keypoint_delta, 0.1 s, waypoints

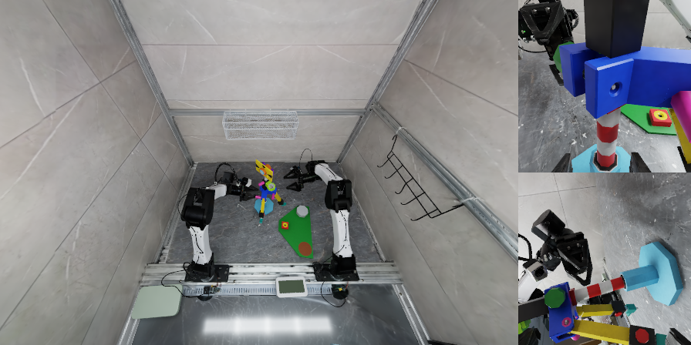R 172 766 570, -96 24 -13, 25 96 -10, 94. L -15 765 495, 99 14 -5, -5 0 -100, 41. Camera 910, 0 76 65, 100 0 0

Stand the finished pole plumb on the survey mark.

R500500500499496500501504500 L510502502498500497501499488
